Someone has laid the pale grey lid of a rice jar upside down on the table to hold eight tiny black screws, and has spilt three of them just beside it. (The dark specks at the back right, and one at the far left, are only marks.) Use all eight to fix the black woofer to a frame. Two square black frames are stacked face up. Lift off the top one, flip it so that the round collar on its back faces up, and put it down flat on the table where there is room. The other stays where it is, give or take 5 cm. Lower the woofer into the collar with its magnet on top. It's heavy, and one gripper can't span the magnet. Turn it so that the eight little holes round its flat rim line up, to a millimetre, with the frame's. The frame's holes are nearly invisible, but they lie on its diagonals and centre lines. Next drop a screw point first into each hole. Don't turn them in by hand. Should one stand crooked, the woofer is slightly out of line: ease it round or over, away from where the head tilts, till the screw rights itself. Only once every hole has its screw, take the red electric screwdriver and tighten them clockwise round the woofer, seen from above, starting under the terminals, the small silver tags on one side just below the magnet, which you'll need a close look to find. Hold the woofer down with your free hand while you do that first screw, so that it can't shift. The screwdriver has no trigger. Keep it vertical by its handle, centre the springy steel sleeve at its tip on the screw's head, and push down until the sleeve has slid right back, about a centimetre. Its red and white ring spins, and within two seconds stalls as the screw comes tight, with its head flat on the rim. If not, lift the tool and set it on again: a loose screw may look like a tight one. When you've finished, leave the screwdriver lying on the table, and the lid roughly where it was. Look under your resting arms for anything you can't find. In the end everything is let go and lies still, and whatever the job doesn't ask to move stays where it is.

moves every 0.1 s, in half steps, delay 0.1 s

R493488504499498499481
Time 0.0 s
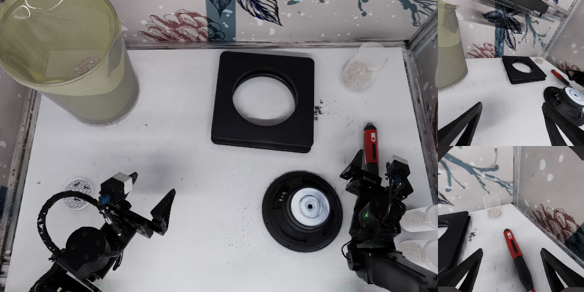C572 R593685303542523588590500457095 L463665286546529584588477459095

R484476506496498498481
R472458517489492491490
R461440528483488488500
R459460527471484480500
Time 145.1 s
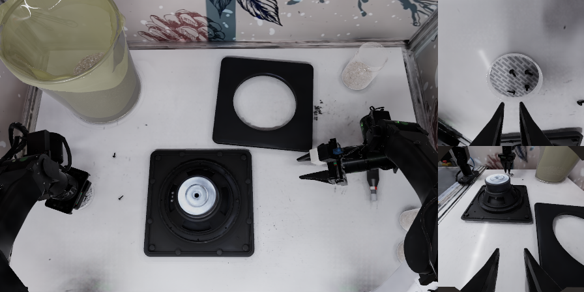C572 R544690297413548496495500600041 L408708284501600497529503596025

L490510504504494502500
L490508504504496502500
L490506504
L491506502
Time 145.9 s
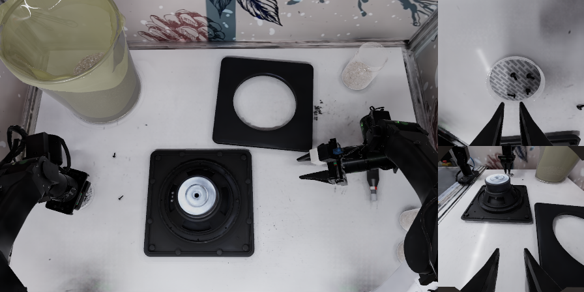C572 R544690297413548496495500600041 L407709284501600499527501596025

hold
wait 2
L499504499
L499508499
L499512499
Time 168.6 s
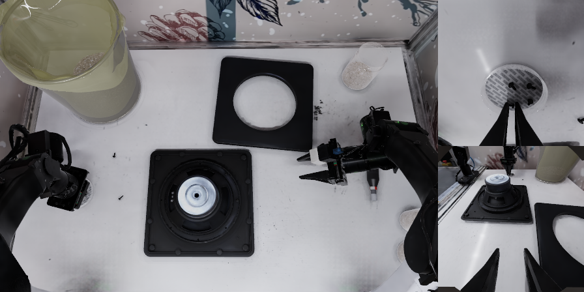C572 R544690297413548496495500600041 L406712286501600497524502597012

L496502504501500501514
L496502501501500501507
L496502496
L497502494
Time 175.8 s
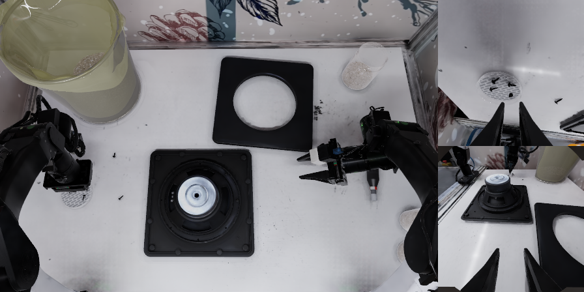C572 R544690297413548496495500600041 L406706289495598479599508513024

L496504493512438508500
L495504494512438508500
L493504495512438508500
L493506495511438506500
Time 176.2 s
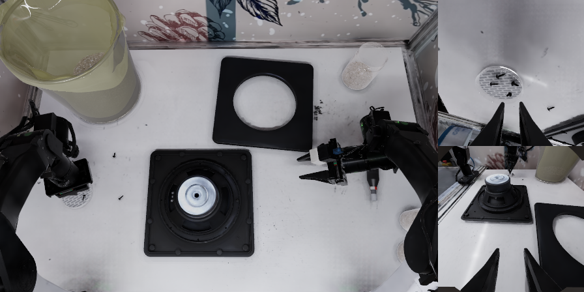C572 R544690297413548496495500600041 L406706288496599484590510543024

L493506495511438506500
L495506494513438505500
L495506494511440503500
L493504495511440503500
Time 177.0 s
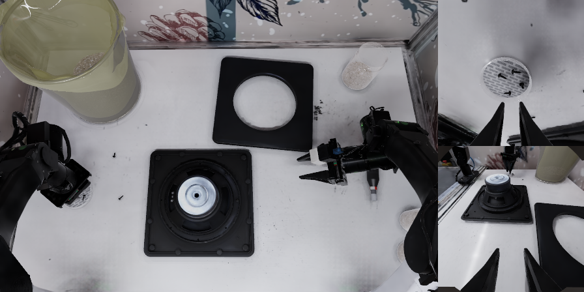C572 R544690297413548496495500600041 L407707286500600493556506583024

L493506495510438502500
L493508493507446502500
L493510493507456502500
L493514493504470502500
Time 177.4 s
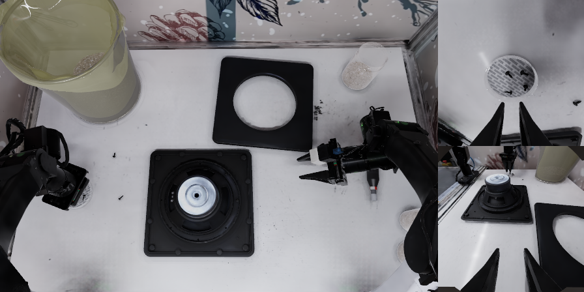C572 R544690297413548496495500600041 L407707286501600497530502595024

L493516490503480500500
L493512493501488501500
L493510493501492501500
L493506495501494501500
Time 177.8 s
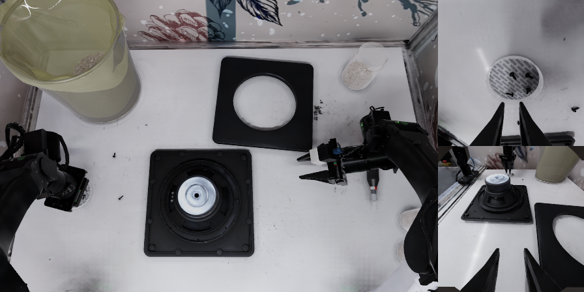C572 R544690297413548496495500600041 L407708286501600498524502597024

L493506493
L493506493
L493506493
L495504494
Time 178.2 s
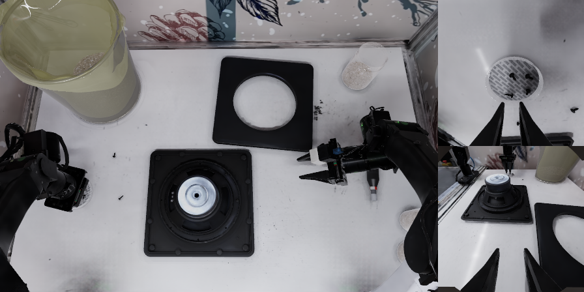C572 R544690297413548496495500600041 L406709285501600498523501597024

L497502497
hold
hold
L499504499
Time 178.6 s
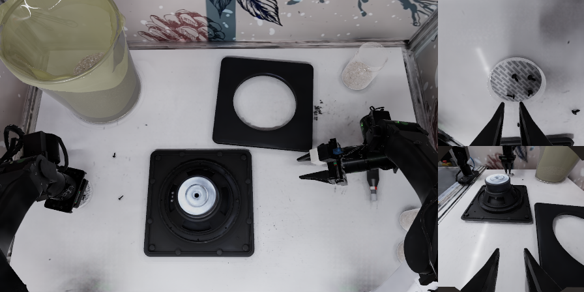C572 R544690297413548496495500600041 L406709285501600499522501598024

L499508499
L499512499
L499514499
L497516500
L499518499
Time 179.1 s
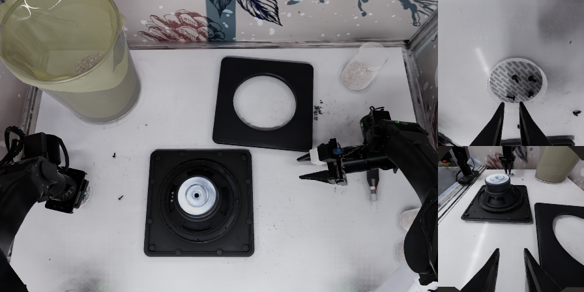C572 R544690297413548496495500600041 L406710285501600500522500598024

L497518500
L499522499
L499520499
L499518496
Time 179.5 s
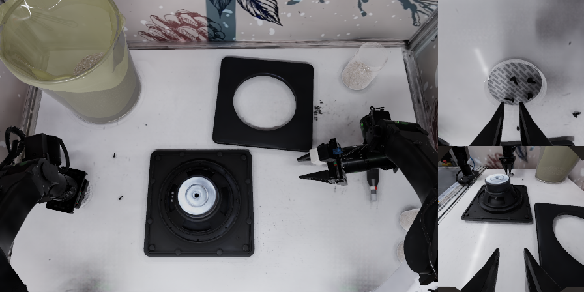C572 R544690297413548496495500600041 L406711286501600501521499598024

L500516494494500500500
L499516493493500501500
L500516492493500501500
L499516493493500501500
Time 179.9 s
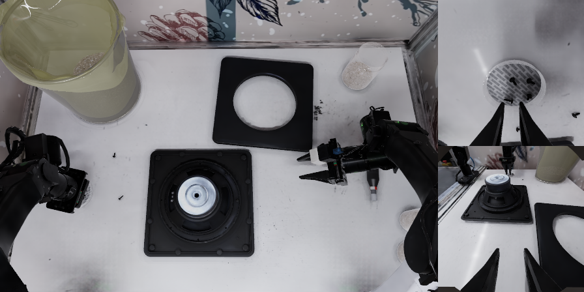C572 R544690297413548496495500600041 L406711286500600501521498598024

L500514494494502500500
L500508497
L500504497
hold
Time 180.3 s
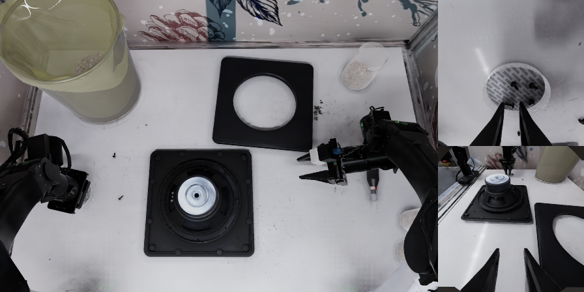C572 R544690297413548496495500600041 L406713285500600499521501598024

hold
L501500499500500500495
L501500499500500500495
L501500499500500500495
L500500500500500500495
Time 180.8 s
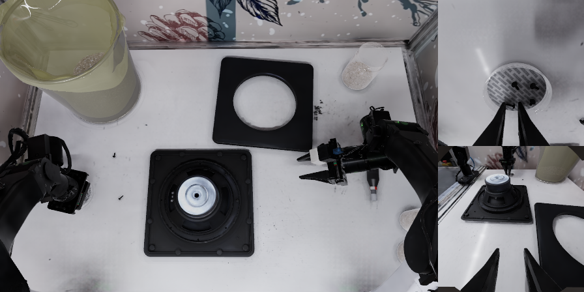C572 R544690297413548496495500600041 L406713285500600499521501598020

L501500501500500500495
L501500501501500499495
L501500504501500499495
L501500504501500499495
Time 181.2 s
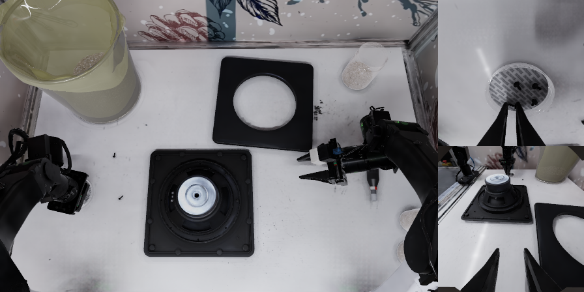C572 R544690297413548496495500600041 L406713284500600498521502598015

L503500503501500499495
L503500503501500499495
L501500501500500500508
hold
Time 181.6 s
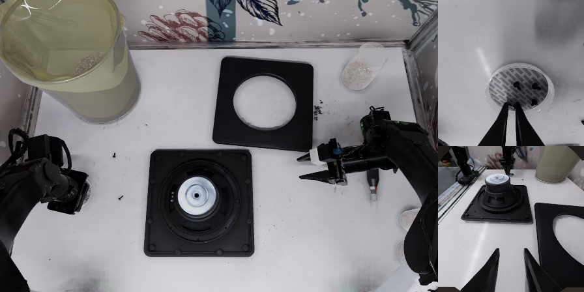C572 R544690297413548496495500600041 L406713284500600498521502598014

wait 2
L501494499
L501490499
L498488504
L495488510
L491488514
L489490518
L488492519
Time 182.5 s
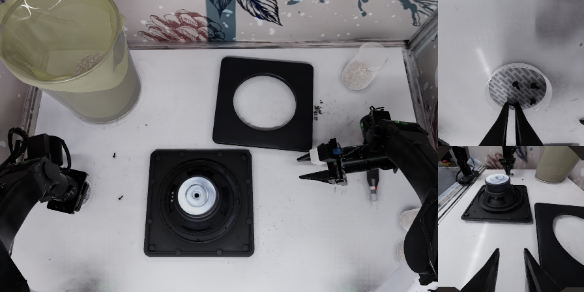C572 R544690297413548496495500600041 L405712285500600498521502598012

L486494521
L489498515
L493502510
L493502507
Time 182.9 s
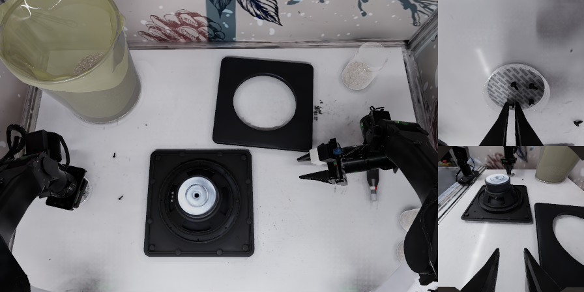C572 R544690297413548496495500600041 L405712287500600498521502598012

L494502505
L494502505
L494502503
L494502503
L494502503
L496502504
L496502504
L496502504
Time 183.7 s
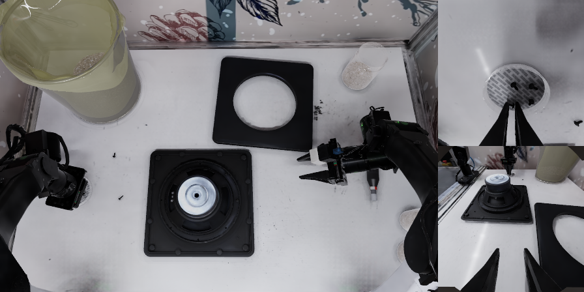C572 R544690297413548496495500600041 L405712287501600498521502598012

L496500504500500500514
L496502504500500500513
L494502500500500500507
L496502496
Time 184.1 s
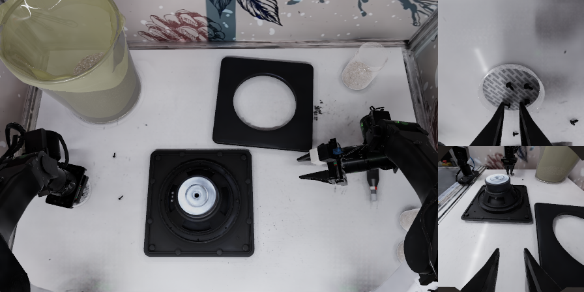C572 R544690297413548496495500600041 L404712288501600499521500598024

L496502496
L497502494
L497502494
L497502494
L497502494
L497502494
L496502496
L497502497
L497502497
L499502496
L499492493499500501492
L500482489499500501492
L502474490499500501495
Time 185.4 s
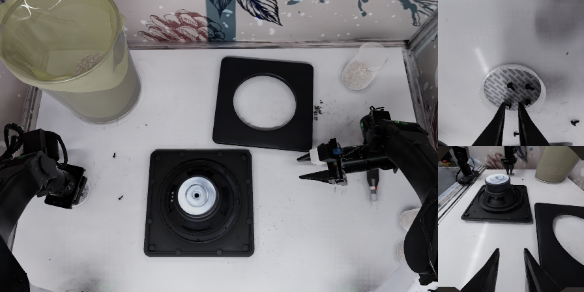C572 R544690297413548496495500600041 L404712287502600498521502598017

L502464496
L502458496500508503500
L501454501501514501500
L501456507501528501500
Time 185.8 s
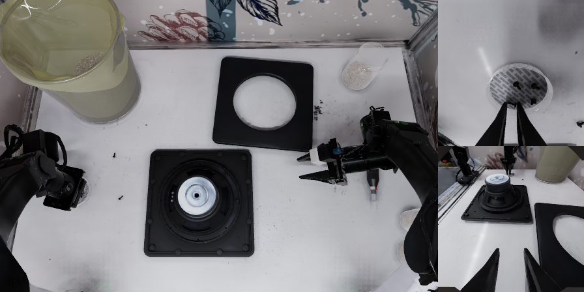C572 R544690297413548496495500600041 L404712286501600495522505597017

L502460509501540501500
L504464507500548500500
L507470507497552500500
L508474506496556498500
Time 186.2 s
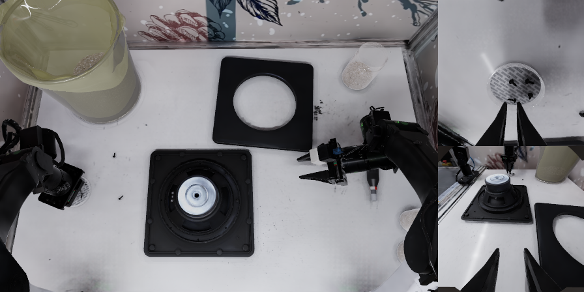C572 R544690297413548496495500600041 L403709286500600494538506592017

L508478506493556498500
L510482502492558497500
L511482503492558497500
L514482503492558497500
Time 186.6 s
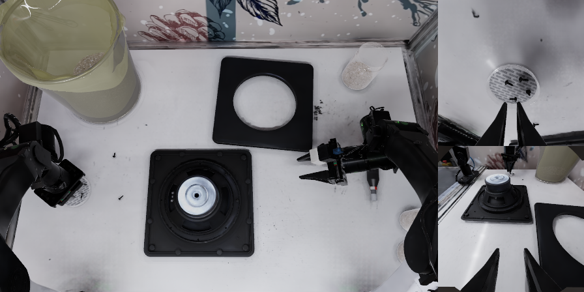C572 R544690297413548496495500600041 L402708287499599490563509577017

L513480505493558495500
L513480505492558494500
L511480503492558494500
L513482505492558494500
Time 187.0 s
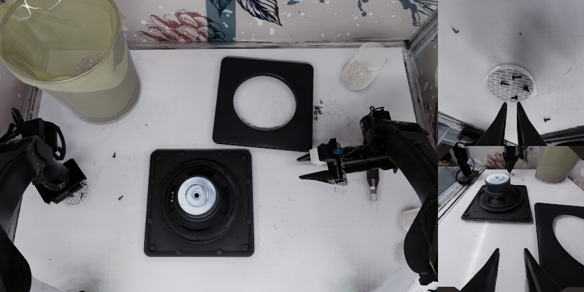C572 R544690297413548496495500600041 L402708287498599486579510560017

L514482503490558493500
L514482503490558493500
L514482503490558493500
L514480503491558490500
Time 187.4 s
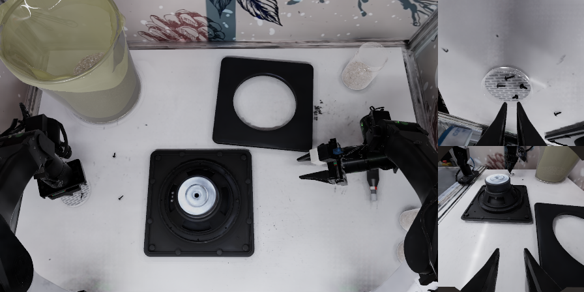C572 R544690297413548496495500600041 L402707287496598481594510534017

L514480503491558490500
L514480503491556490500
L515482502491556490500
L515482505489556488500
